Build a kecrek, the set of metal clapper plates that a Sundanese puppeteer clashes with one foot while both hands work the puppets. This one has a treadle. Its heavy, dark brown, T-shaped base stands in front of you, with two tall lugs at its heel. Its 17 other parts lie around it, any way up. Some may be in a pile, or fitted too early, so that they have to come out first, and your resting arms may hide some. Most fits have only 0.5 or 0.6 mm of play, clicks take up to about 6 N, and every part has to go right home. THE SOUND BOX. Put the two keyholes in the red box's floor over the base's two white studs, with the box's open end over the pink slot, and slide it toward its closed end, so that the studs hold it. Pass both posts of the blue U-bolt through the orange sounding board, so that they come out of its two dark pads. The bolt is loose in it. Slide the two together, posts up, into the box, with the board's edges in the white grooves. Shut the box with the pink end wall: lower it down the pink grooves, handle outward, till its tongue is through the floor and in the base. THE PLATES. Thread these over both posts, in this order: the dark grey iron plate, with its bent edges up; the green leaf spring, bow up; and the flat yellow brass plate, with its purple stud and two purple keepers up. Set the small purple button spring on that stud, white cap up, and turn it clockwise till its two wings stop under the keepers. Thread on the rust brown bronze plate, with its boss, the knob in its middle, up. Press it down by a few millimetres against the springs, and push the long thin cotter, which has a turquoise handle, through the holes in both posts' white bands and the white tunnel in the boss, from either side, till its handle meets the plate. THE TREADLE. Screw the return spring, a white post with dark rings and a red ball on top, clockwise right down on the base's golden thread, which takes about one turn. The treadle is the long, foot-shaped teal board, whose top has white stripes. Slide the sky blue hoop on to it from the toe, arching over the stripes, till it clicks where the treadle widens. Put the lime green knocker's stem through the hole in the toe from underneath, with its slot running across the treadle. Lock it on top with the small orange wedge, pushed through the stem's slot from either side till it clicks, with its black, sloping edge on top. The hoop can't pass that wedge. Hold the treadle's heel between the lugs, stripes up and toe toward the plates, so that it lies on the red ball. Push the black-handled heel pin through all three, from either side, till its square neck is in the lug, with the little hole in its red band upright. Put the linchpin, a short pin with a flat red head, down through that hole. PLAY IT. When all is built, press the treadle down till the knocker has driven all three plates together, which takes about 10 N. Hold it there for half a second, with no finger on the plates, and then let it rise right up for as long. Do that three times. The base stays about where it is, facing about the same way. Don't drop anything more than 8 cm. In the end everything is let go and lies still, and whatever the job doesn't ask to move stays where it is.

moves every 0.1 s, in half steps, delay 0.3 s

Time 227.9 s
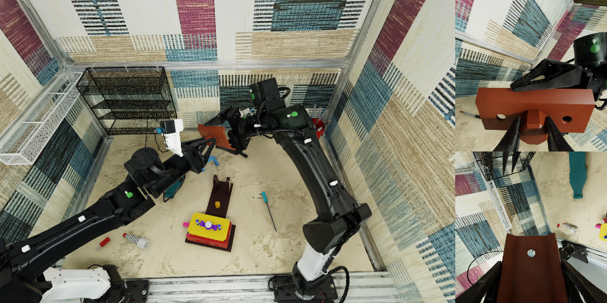C550 R483615361415550516543584467072 L485612356571493570558450436030

L503496497
L503498497
L503498497
L503498497
L501498496
L501498496
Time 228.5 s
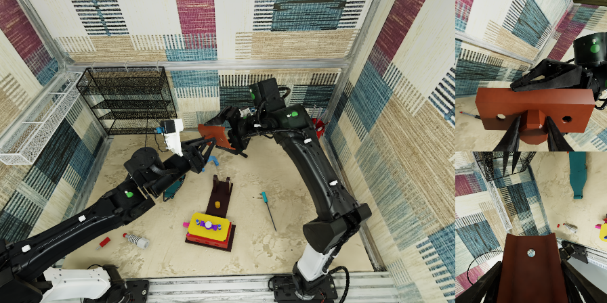C550 R483614361415549516543584467072 L485611357572493570558450436030

L501498496
L501498496
L501498496
L501498496
L501498496
L501500496
L501500496
R501502498498500499514 L501500496
R501502498498500499510
R500502500498500499509
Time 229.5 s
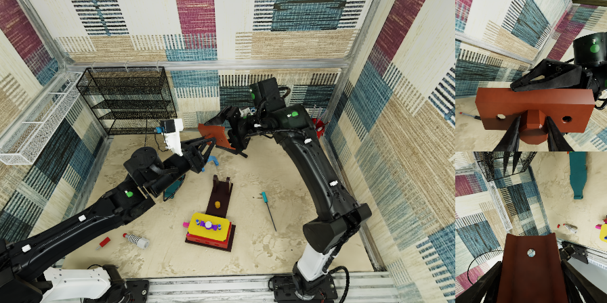C550 R483614362415549516543584468072 L485611357572493569558450435030

L492500506498492499490
L489498509498490499490
R497502503 L488498511498490499490
R524490499 L488498511498490499490
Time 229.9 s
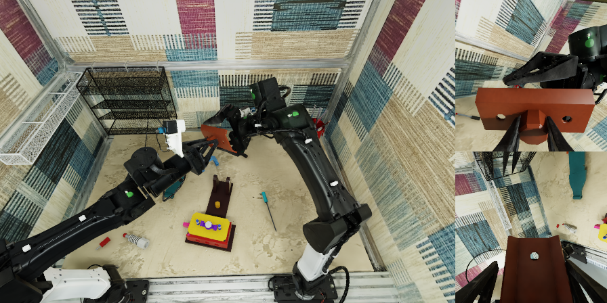C550 R483614361415550516543584468082 L486612355575493565555452432030

R552476494 L491498508498492499490
R559470489 L493498505498494499490
R554490498489496501500 L495498503
R538518508477490502500
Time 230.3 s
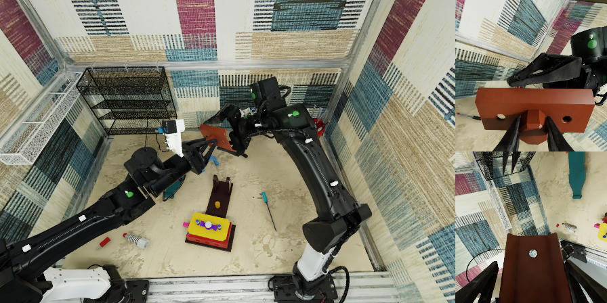C550 R484614361415550516544584468082 L486612356574493567556452433030

R509554526465488502500 L511514499491502505490
R491576536459488502500 L523528501483506512490
R476578538459488505500 L534542503473508517490
R473570535464488509500 L539548504471508520490
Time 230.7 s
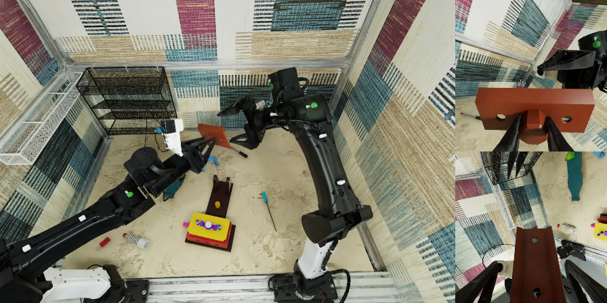C550 R493609364414549516542584466082 L485612357572493569558452435030

R475562534468490510500 L540560502467508524490
R475560534468492510500 L537572499465506526490
R475562534468494510500 L531574497463506526490
R476564535465494510500 L526572493463506526490
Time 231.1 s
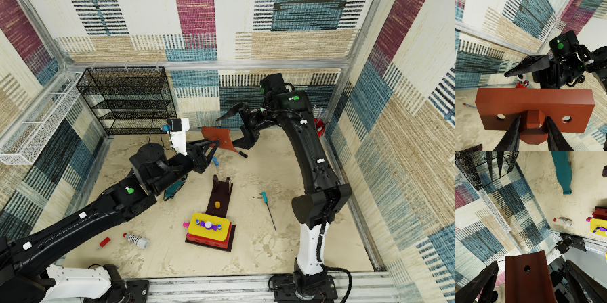C550 R491623372414551502543576451082 L488615357573504568560450438030

R479566535465496510500 L522570490464506525490
R479570535464496512500 L518568484465506526490
R483572530463498510500 L515570479465506526490
R483572530463498510500 L514570477464506527490
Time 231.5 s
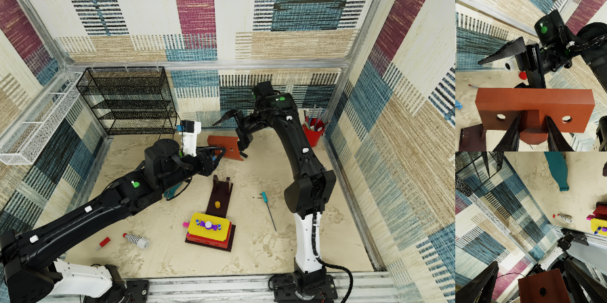C550 R487635378412548492543569442082 L491624356573523565565448445030

R484572528463498510500 L508568475464504527490
R485574527461498512500 L503568471464504527490
R488576524460500511500 L501568467463504529490
R491576521460500511500 L497568466463504529490
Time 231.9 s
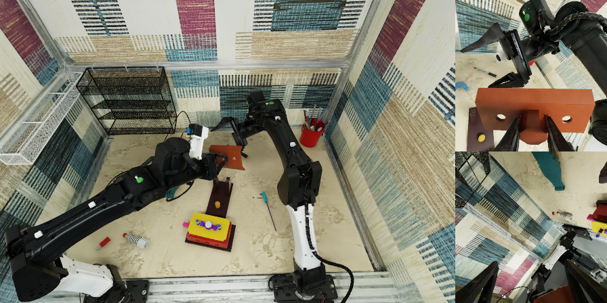C550 R484648384411543484542560432082 L492631354570540559571449451030

R490576518460502511500 L494568464464504530490
R492576516459502512500 L491572461464502530490
R495550506468502510500 L486580454461502535490
R499528502475502508500 L483588452457502539490
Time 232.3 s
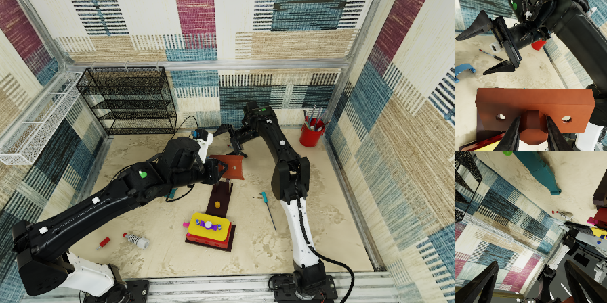C550 R481662389410537477540551424082 L491638350564556552577452457030

R501504498485502506500 L477594450453500544490
R501496496488502505500 L470598446450500547490
R503498497486502504500 L465600442451498550490
R504498495487502503500 L459600440452498551490
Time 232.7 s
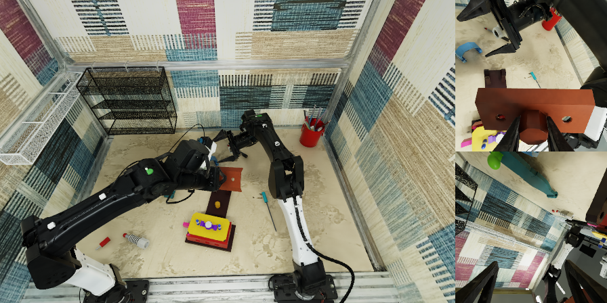C550 R480670391409532474539544419082 L490646345555572542583458464030

R504500495487500503500 L456598437452498551490
R502502494489500501500 L453594438454498552490
R501504496493500499500 L451590441455496554490
R501504496 L452584442458496551490
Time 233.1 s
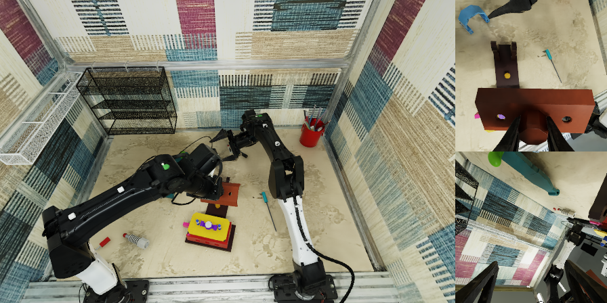C550 R480669391408530474538543418082 L486657339539588527590469471030

R500504497 L454570449464496543490
R500504497 L461562457471496535490
R500504497 L467554465475496526490
L472554468478498523490
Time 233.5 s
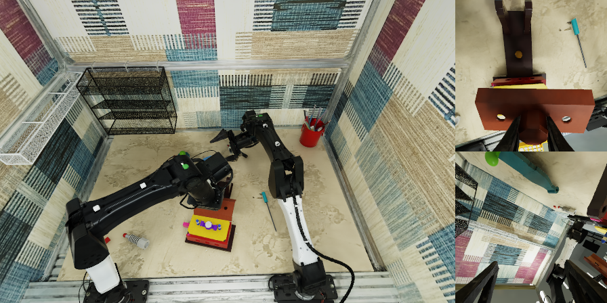C550 R481669390408529473537540417082 L482669333520597512595484475030

L472556468479498522490
R499494502 L475554471482498522490
R499494502 L476550472483498520490
R500494503 L478548474483498520490
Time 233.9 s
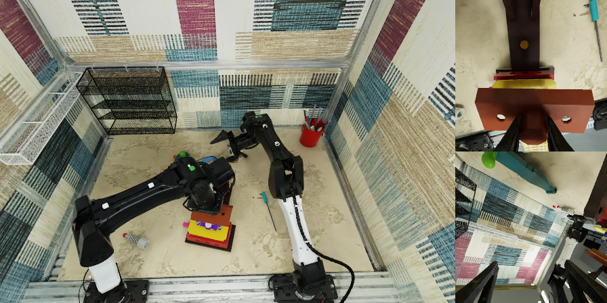C550 R481670390408529472538539416082 L480673331513599508596489476030

R500494503 L476548475483498520490
R500494503 L476548475483496520490
R499494502 L476544475483496520490
R500496500 L476536475485498518490
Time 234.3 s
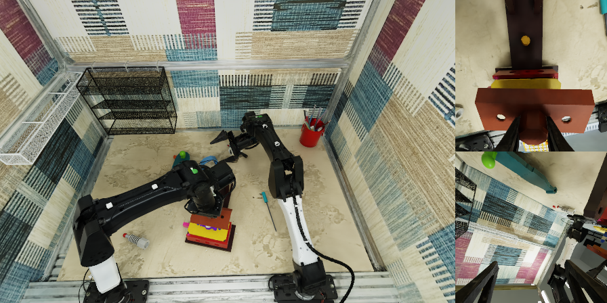C550 R481670390408529472538539416082 L480676330511599506597490476030

L475532477485498518490
L474530475485498518490
L474530475485498518490
L474530475485498518490
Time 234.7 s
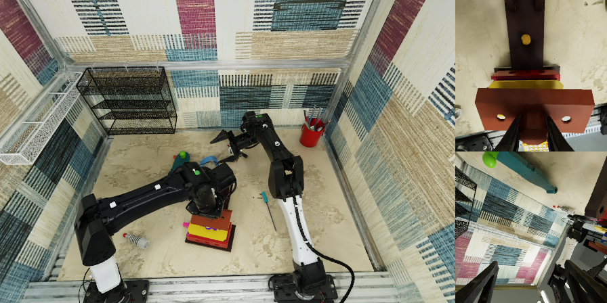C550 R481670390408529472538539416082 L480679330511599506597491477030

L477526478486498517490
L480516481487498513490
L486506486492500506490
L489500491
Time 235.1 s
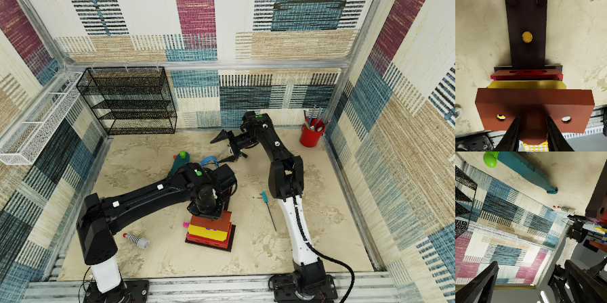C550 R481670390408529473538540416082 L479681329508600503597493477030

R500496500 L495498496
R500494500 L498496499
R500494500 L502494501
R500494500 L502494501
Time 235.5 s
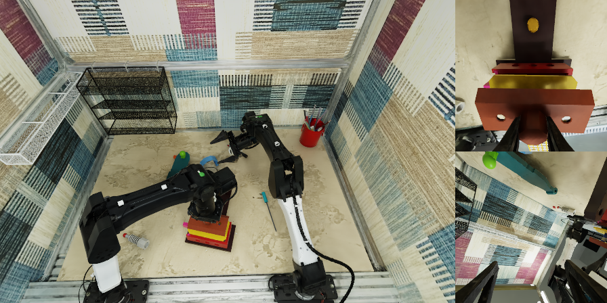C550 R481670390408529472538539416082 L477683327503600499597497478030

R500494500 L500494503
R500494500 L500494503
R500494500 L502494501
R500494500 L502494501
R500494500 L502494501
L502496501
L502496501
L502496501
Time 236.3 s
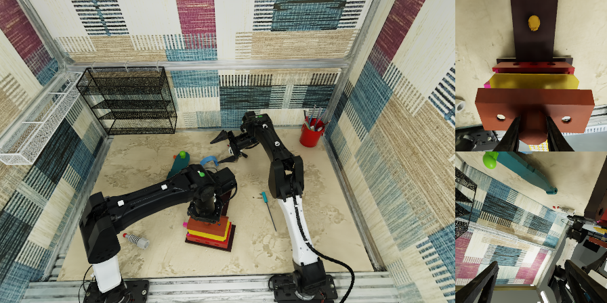C550 R481670390408529473538539416082 L477683327503600498597497478030

L502496501
L502496501
L502496501
hold
hold
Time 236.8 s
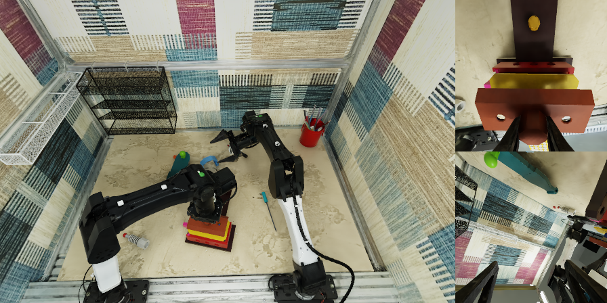C550 R481670390408529473538540416082 L477683327503600498597497478030

hold
L502502501500500503490
L500502500
L500506500
L500510500
L500514500
L500518500
L498522499
L497526497
L497526497
